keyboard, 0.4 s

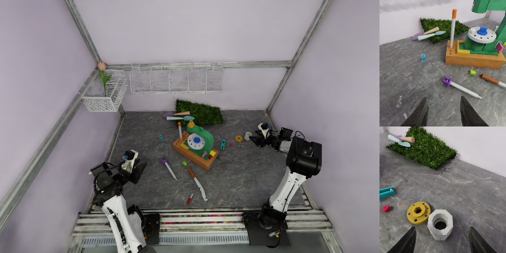R 415 821 594, -62 37 69, 74 -1 67, 63. L -234 686 331, 45 42 79, 87 -1 -49, 38. Camera 888, 0 78 63, 100 0 0

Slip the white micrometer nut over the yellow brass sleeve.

L> a1 s1
